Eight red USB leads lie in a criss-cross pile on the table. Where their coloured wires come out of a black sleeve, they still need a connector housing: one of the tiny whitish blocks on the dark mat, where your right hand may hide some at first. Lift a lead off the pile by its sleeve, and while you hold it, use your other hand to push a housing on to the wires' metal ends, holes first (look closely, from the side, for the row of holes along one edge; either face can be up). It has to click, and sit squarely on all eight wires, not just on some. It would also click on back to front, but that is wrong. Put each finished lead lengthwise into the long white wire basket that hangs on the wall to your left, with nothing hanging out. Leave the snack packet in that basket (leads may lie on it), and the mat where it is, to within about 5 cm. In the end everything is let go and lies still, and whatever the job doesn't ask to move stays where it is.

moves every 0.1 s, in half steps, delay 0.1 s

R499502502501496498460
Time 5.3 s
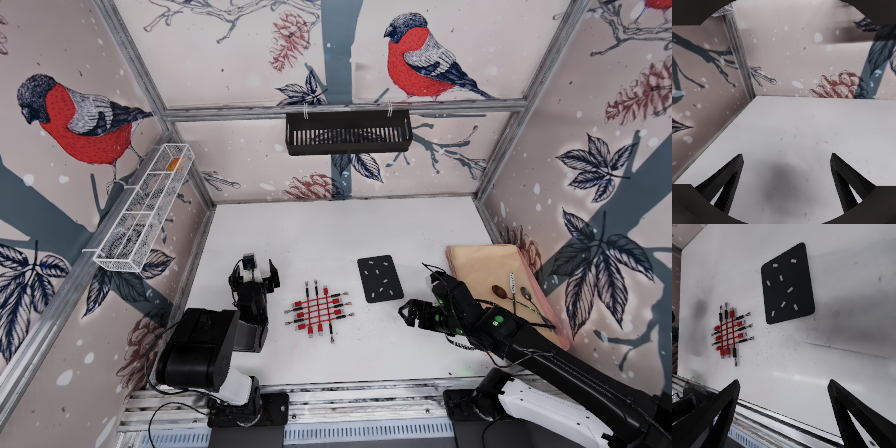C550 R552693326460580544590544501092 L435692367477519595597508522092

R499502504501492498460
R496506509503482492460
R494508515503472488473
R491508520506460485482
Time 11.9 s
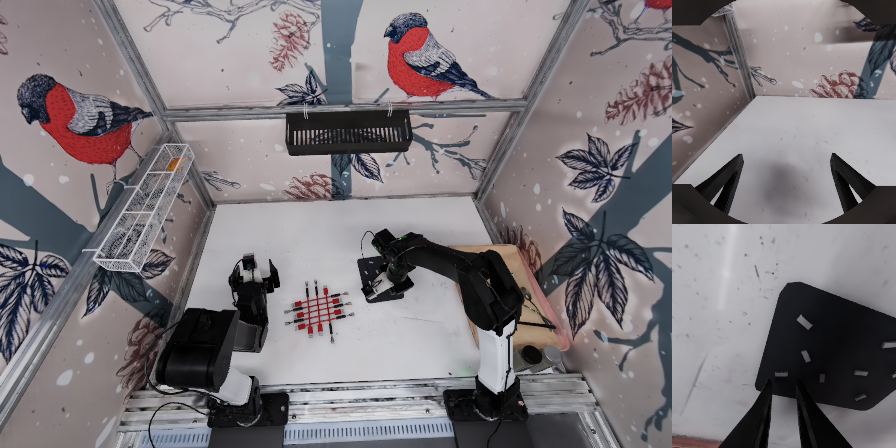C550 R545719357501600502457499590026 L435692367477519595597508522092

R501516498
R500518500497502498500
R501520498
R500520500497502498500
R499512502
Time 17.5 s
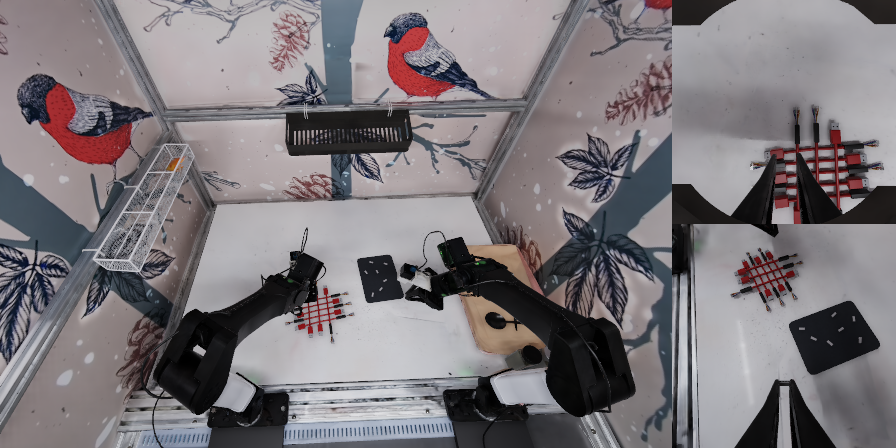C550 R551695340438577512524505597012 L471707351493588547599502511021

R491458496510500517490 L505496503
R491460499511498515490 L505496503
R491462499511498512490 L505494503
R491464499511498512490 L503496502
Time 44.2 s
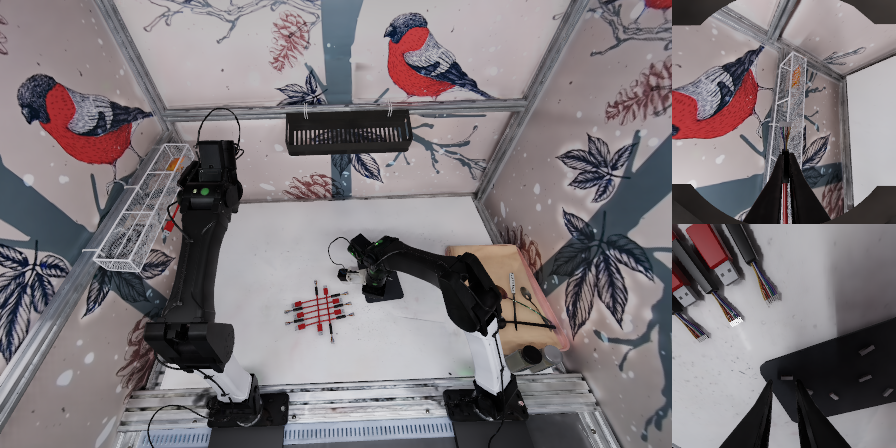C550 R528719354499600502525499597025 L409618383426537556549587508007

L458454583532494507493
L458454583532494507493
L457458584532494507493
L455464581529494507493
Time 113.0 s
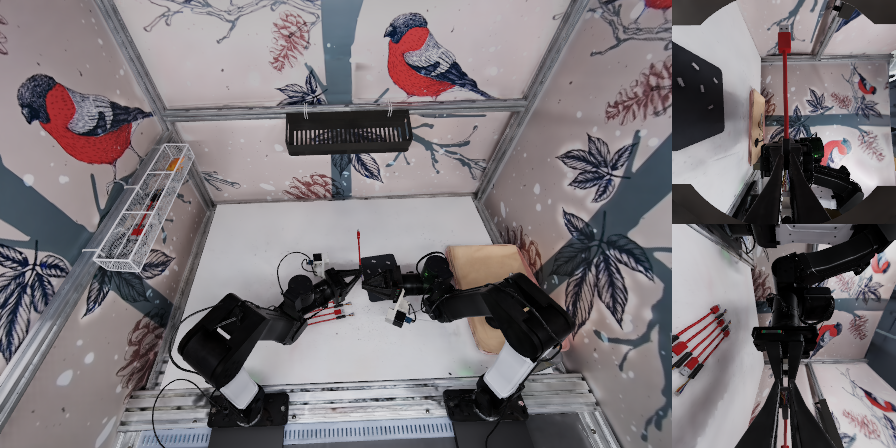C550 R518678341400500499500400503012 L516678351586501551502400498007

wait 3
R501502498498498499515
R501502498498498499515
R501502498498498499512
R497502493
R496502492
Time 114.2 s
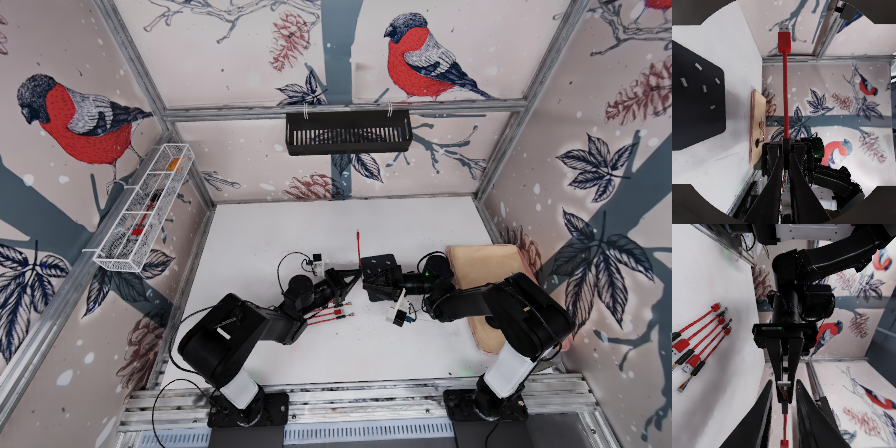C550 R518679341400500501500400504025 L516679351586502551503400499007

R524498497
R546498497 L493494503503500502493
R565496496 L488492507504498505493
R562490494504496501500 L471484514505496518493
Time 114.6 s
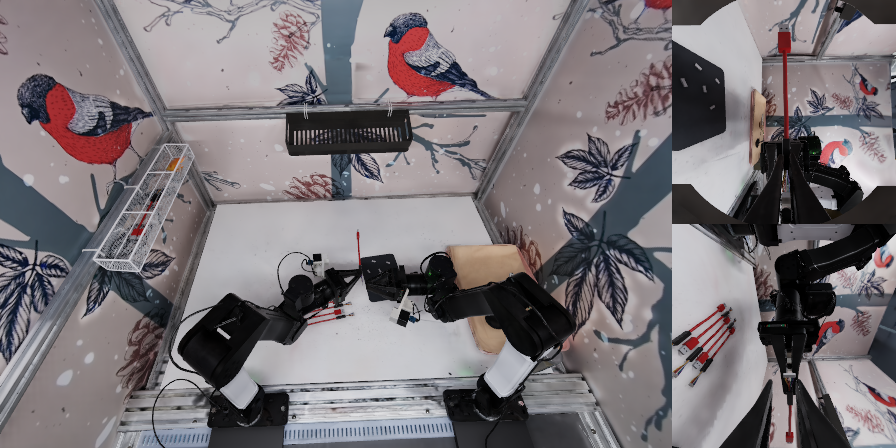C550 R522680342400501501499400506025 L516678351586502551503400498007

R551484489508494503500 L455480523505492528493
R528486488506494502500 L441474530505490539493
R513492487502498501500 L434478533503492548493
R506496495494508498500 L429494529497492554493
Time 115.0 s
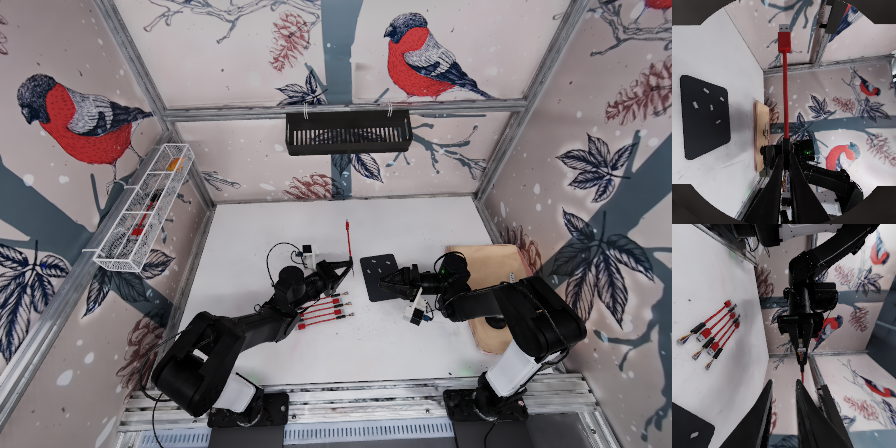C550 R530680343400501502499400507025 L508671355582506557514401492007

R508500503486516495500 L427508523492492558493
R508504513476528493500 L425516514488494560493
R509512523468536490500 L424514509486494560493
R510518528462540489500 L420508504487496559493
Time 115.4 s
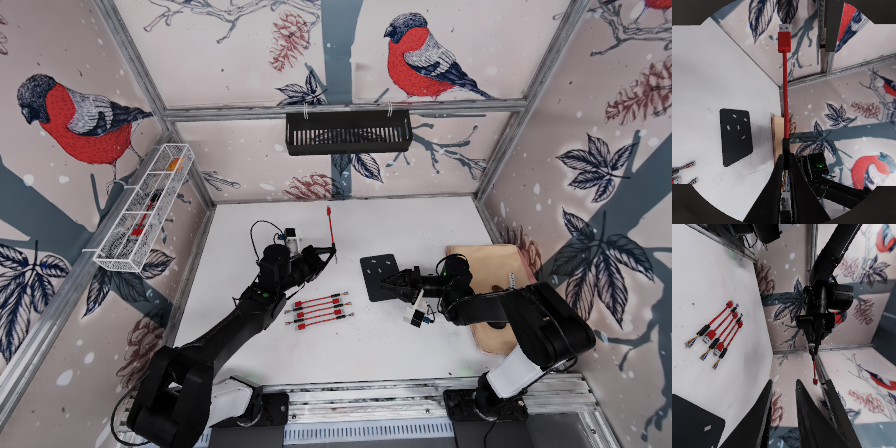C550 R531681342400504509497401514025 L496664361573523564538408490007

R509524530460542487500 L418502500488496557493
R509526530457542488500 L413502496488494557493
R510528528457544488500 L412498494488494557493
R512528528457544488500 L411494488488494557493
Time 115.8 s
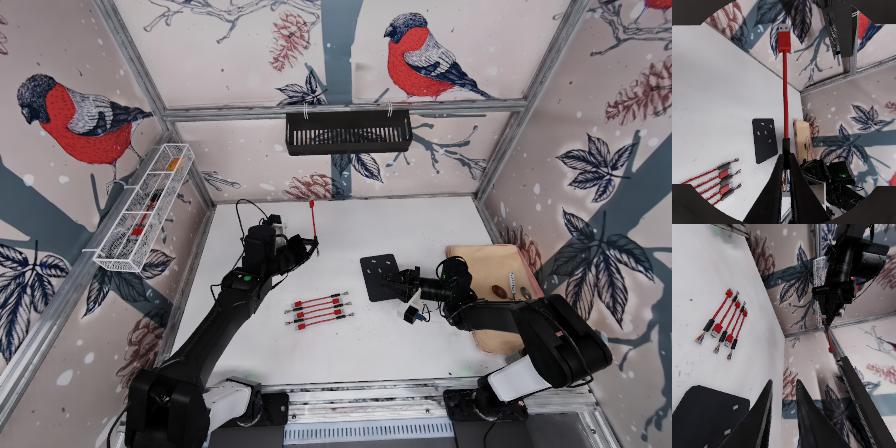C550 R532684346404513525496405532025 L484660364562541567561421492007

R515528527457544488500 L410490487488494557493
R515528527457544488500 L408490483486494556493
R517530528457546488500 L407492480483494556493
R516526530457546488500 L408498479482494555493
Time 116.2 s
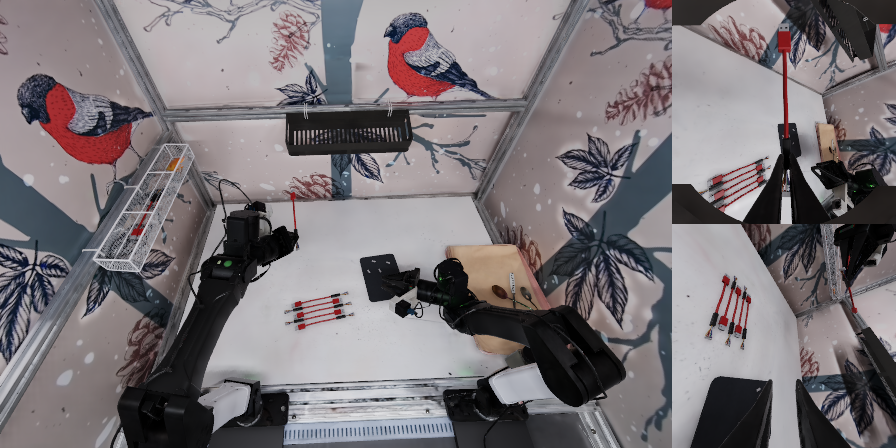C550 R533689348412526539498415552025 L471653364547554570579439495007

R515516535462546489500 L408502476479494556493
R514508536463546490500 L407502473477496555493
R514506536465546491500 L407496470477496555493
R515508535463546490500 L409494467478496553493
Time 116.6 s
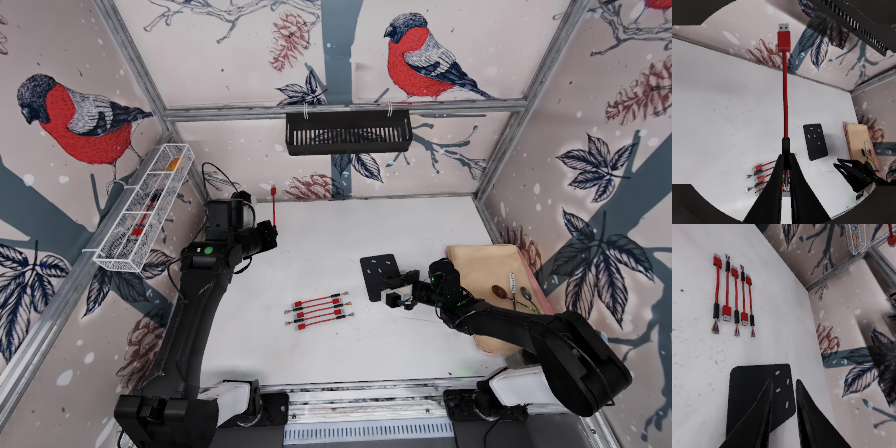C550 R534694351424542549504427569025 L458647363529566569592461499007

R516510533463546490500 L409492462477496552493
R515508532463546490500 L410492458475496551493
R517514528463546490500 L410490458475496551493
R518520527462546489500 L411490454472496551493
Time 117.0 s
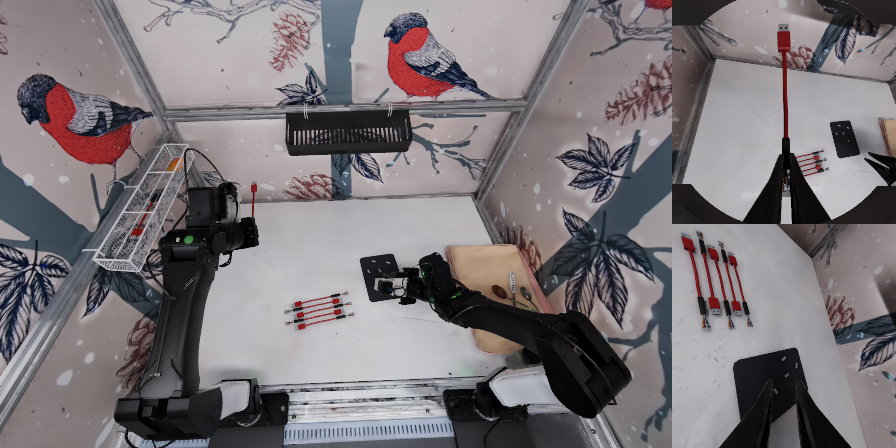C550 R536696355437556554515440579025 L445641360510573567599484502007

R519524525460546487500 L412488452472496551493
R518522524460544487500 L411486449472496549493
R515518525461544490500 L413486446472496549493
R514518522461544490500 L414486441470496547493
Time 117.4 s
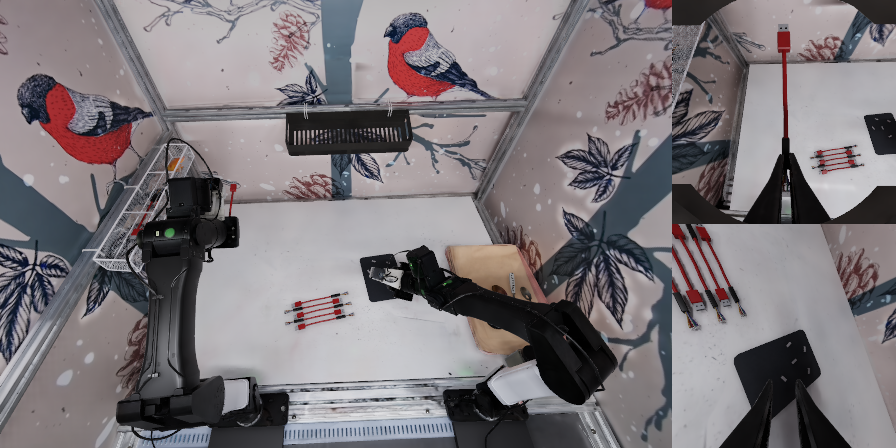C550 R537700359453571553528455585025 L432636355491577563600508505007

R515520517462544489500 L417484441470498547493
R514520515462544489500 L418482439468498546493
R514520515462544489500 L422482437468498546493
R517520514462544489500 L423480435467498545493
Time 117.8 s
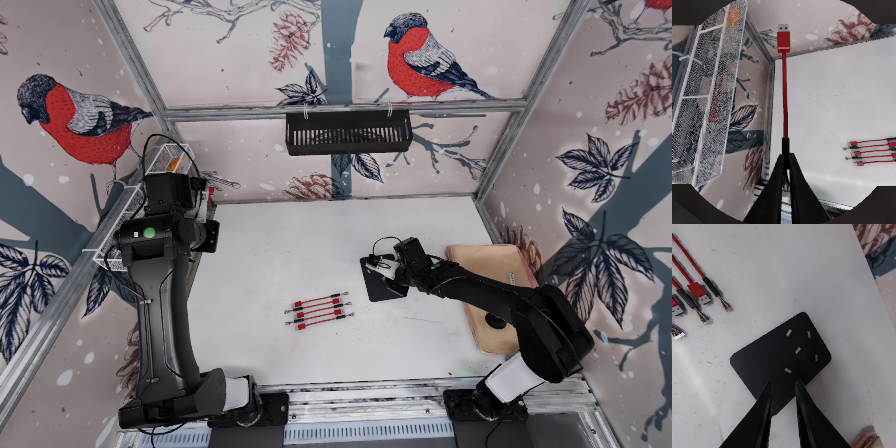C550 R539703362467583546543470585025 L420630348472578556595531504007

R515520513462542489500 L425480432467498545493
R517520511460542487500 L426476430468498544493
R518520510460542487500 L429476430466498542493
R519520511460544487500 L433474428467498541493
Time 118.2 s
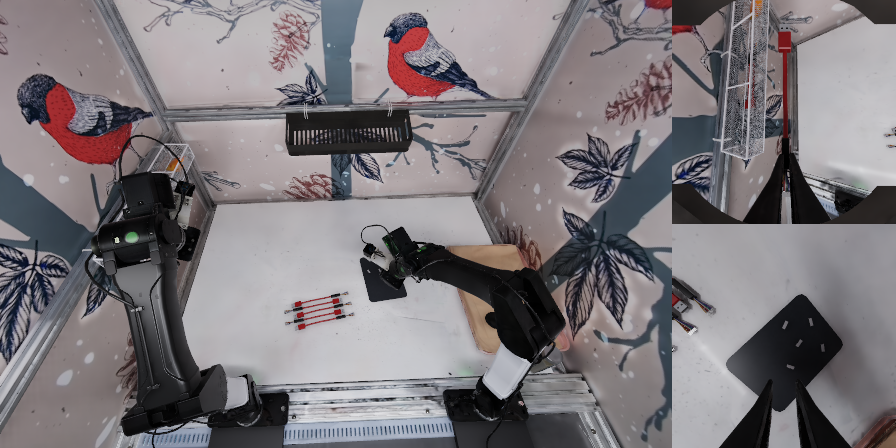C550 R539707365480592534558483580025 L409625340454575548586552500007

R522520507459544486500 L435468424469498542493
R524522507459544486500 L436472430472498534493
R525522505460542485500 L436474434475500529493
R523526499463538487500 L433482452482500516493
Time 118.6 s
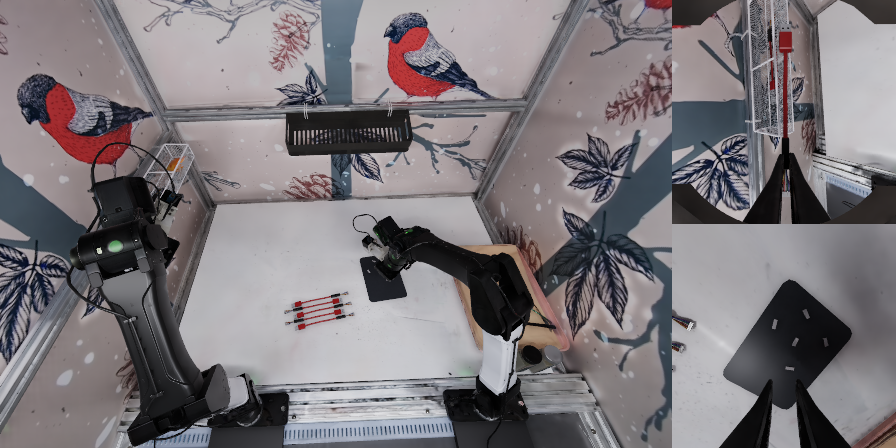C550 R540710369491598519573494568025 L399621330440570539574566494007

R521530495465532488500 L432490468487502508494
R517534490474524492500 L434496487494504498493
R514538490480516494500 L433504503496506492493
R510530490488510497500 L436512512496508488493
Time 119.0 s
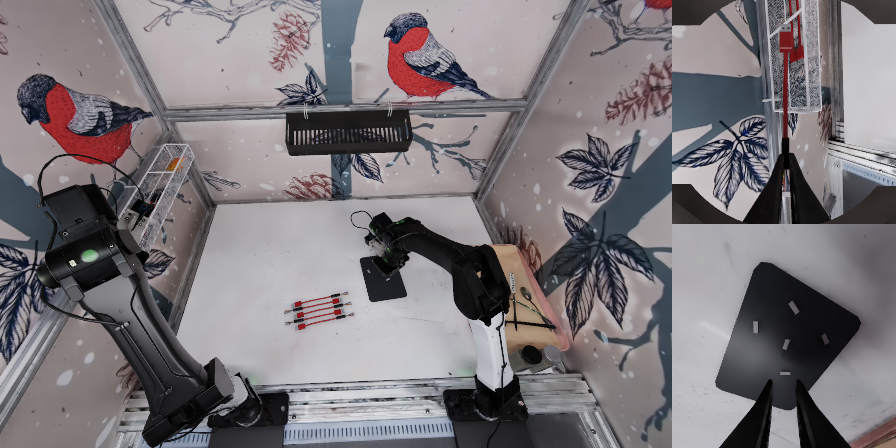C550 R542715370498600506582498557025 L387619322435569531571570493007

R503522495493506500500 L437516515497508486493
R501512498 L452524518496508488493
R501508498 L464532521496508488493
R501508498 L479540534492506490493
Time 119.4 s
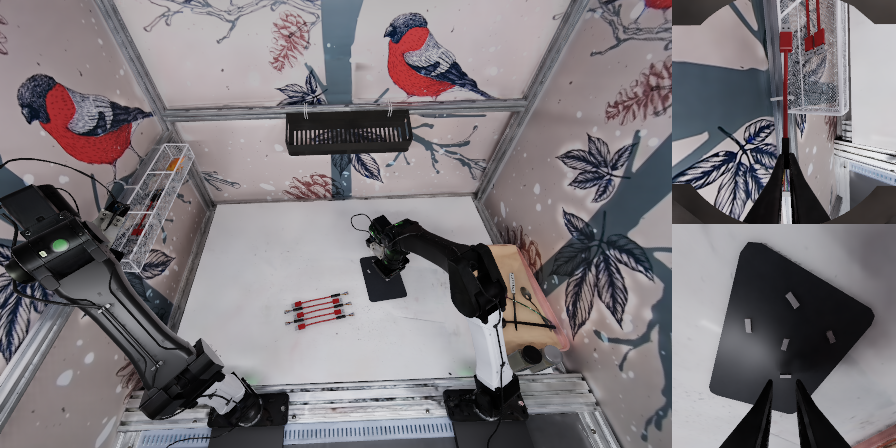C550 R543718369500600504583498555025 L377620323438572530574567490007

R501508498 L485546543491504492493
R501508498 L488546557488502492493
R501508498 L490542568488500492493
R501508498 L488530571490496493493
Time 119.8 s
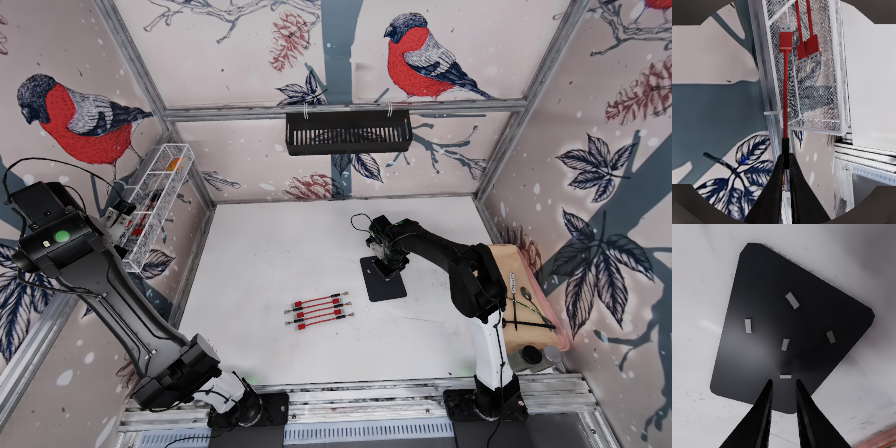C550 R543718369499600503584499555025 L375625329441575529575565484007

R501506498 L489518570493492495493
R499504497 L493516560498490496493
L498520552497490493493
L499522530497490493493
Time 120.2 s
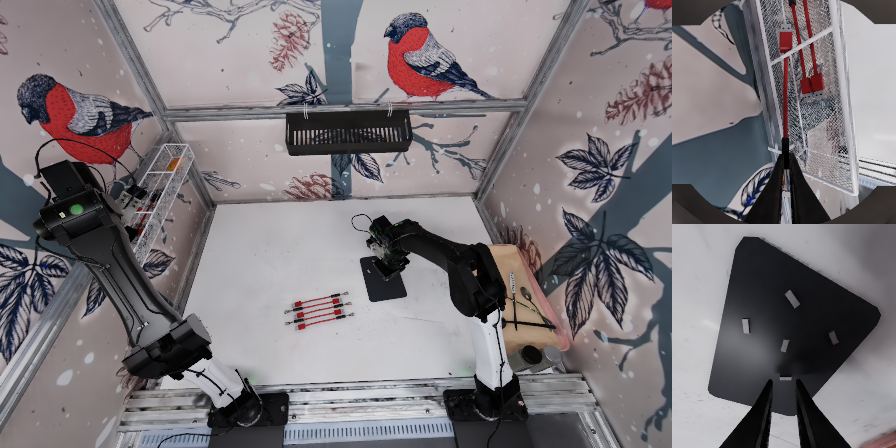C550 R543719369499600502584500554025 L373627342441575529574565482007

L499528526503490485493
L500534522506490480493
L502530518506490480493
L502538516511492473493
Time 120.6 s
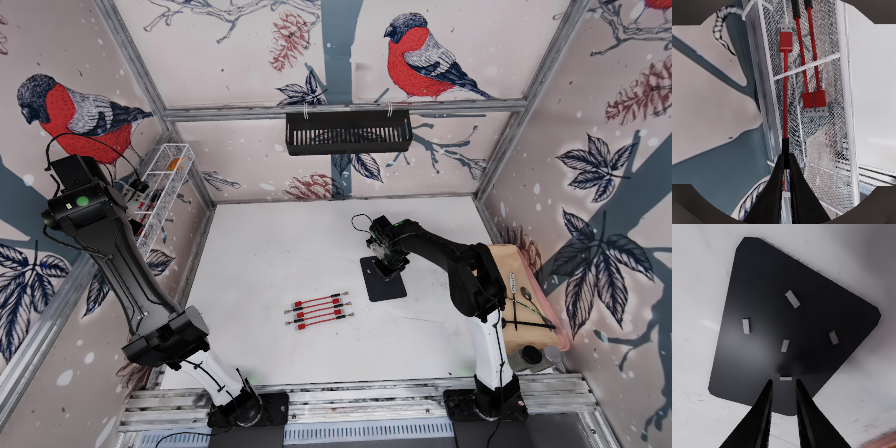C550 R543719369499600502584500554025 L372628346442576529576563486007

L506542509513492467493
L507544507515492464493
L504540505510494471493
L507542507510494471493
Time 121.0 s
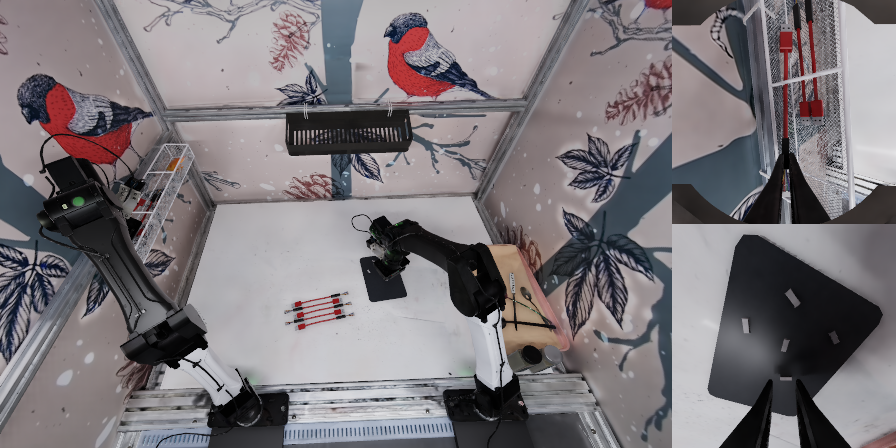C550 R543719369499600502584500554025 L372630348448579533582557492007

L507540507510496471493
L505536506514494469493
L505524503514494476493
L507522505512494479493
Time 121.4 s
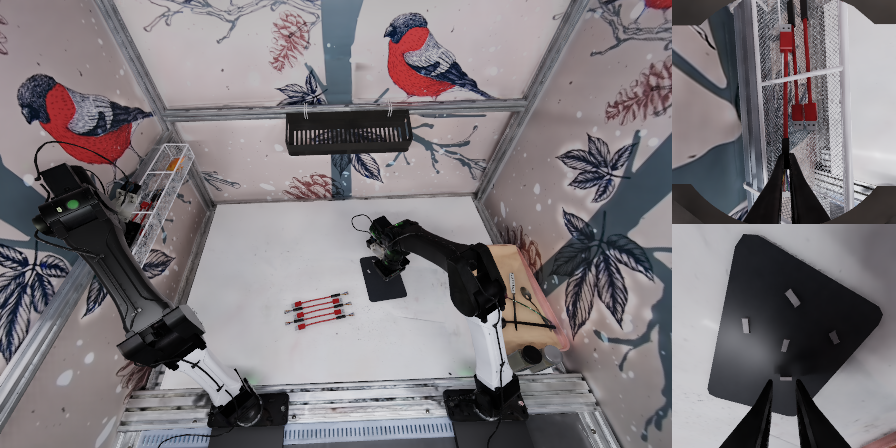C550 R543719369499600502584500554025 L372635348457583536588548495007

L511518505511496481493
L511508502510496485493
L508502498508496488493
L509502497507496490493
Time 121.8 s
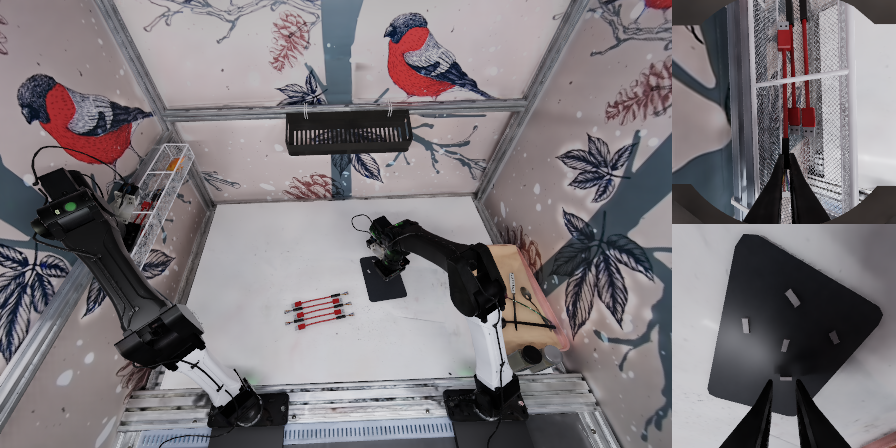C550 R543719369499600502584500554025 L372637349461584538590543497007

L508502496506496492493
L508502496505496493493
L506500495502498494493
L505498496
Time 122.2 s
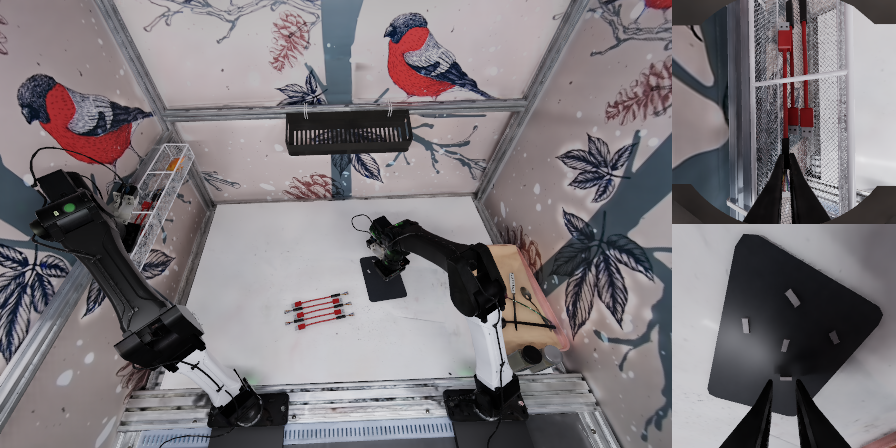C550 R543719369499600502584500554025 L373638349463584539591541499007

L504500498
hold
hold
hold
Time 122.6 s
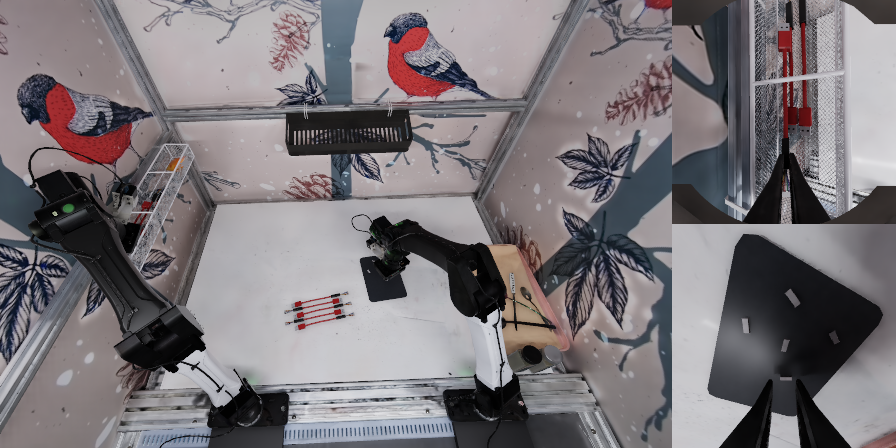C550 R543719369499600502584500554025 L373637349464584540592539500007

hold
hold
R507500497499500497500 L499506502498500499514
R512502493497502493500 L499504502500500500513
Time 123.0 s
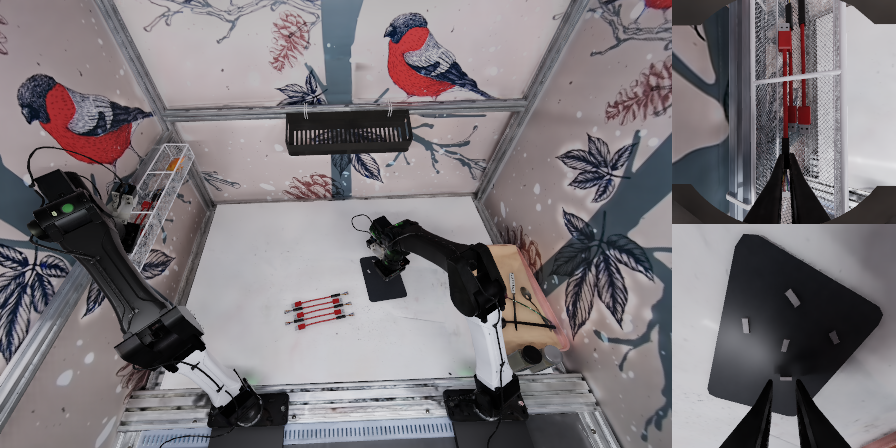C550 R543719369499600502584500554025 L374637349464584540592539500007

R512502493497502493500 L498504503500500500511
R509500494 L498504503
R509506494496500495500 L498504503
R509512494496500495500 L498504503
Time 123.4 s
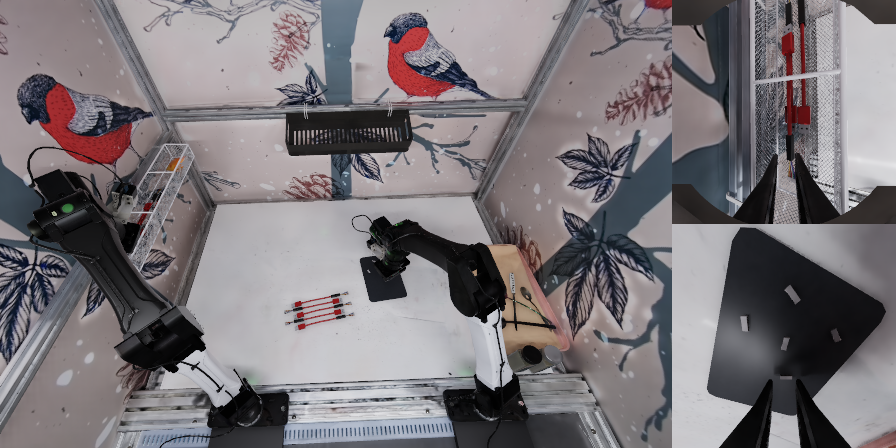C550 R543719369500600501584500554025 L374637349464584540592539500018

R509516494495500494500 L499504502
R507520493495500494500 L498504503
R508526491493500493500
R508526491493500493500
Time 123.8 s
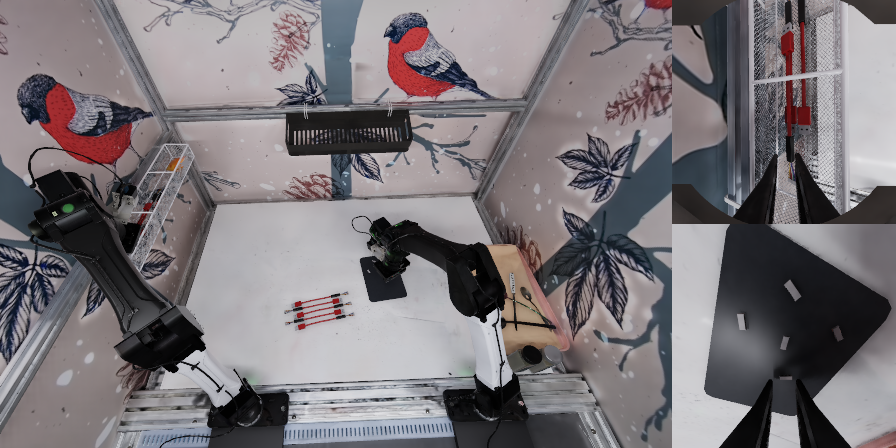C550 R544720368501600500584499554025 L373637349464584540592539500018

R509520494493500495500
R508514496
R505508496
R505508496
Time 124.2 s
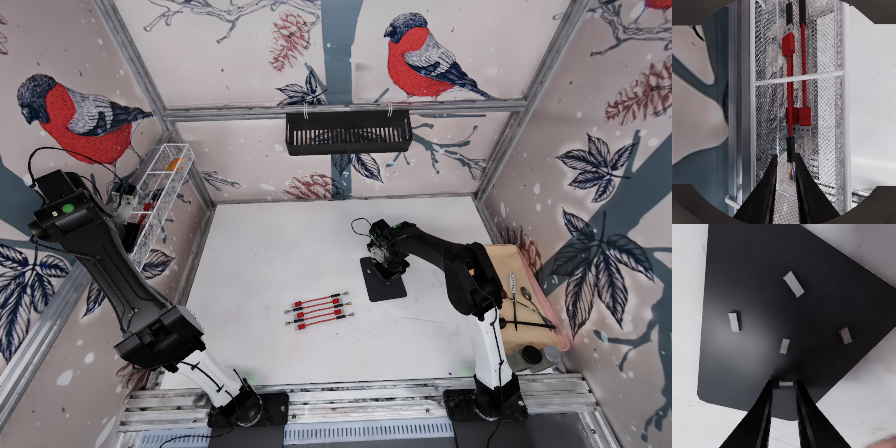C550 R544722367502600498584499554025 L373637349464584540592539500018

R505508496
R505508496
R505506496
R504506498
R502506497
R504506498
R502506497
R502506497
R502506497
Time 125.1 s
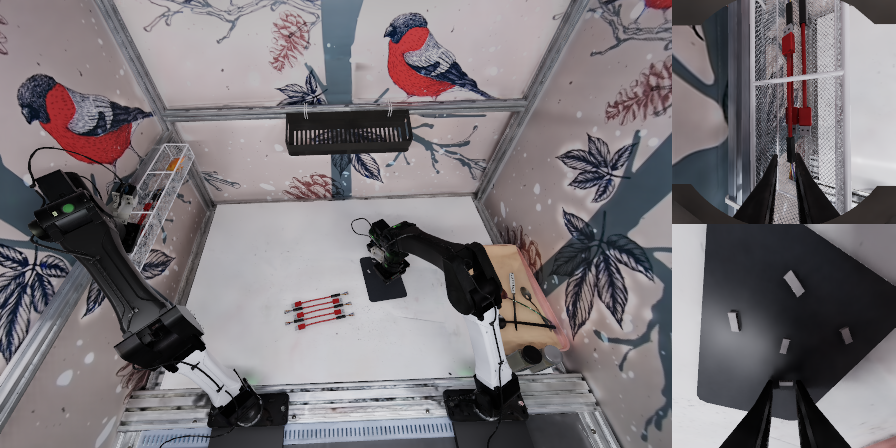C550 R544722367502600498584499554025 L373637349464584540592539500018

R504506498
R502506497
R501504498498500499483 L501496498
R503502499500500500483 L502490497499500504500
R502502501500500500491 L507478493499500509500
L512466489499500516500
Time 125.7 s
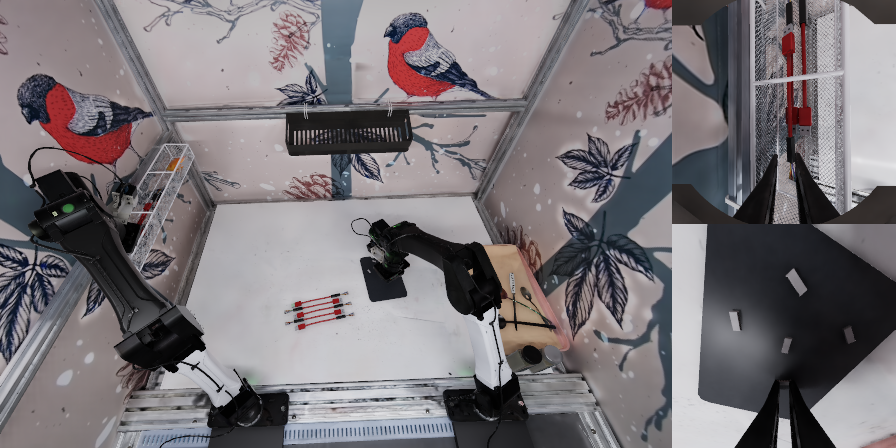C550 R544722367502600497584500554012 L373637349464584540592540500018

R501498503502500501488 L527452482499498523500
R499494504503500502488 L545440480500500529500
R498480503507498505489 L565440476501498530500
R498468503510496507490 L572448476501496530500
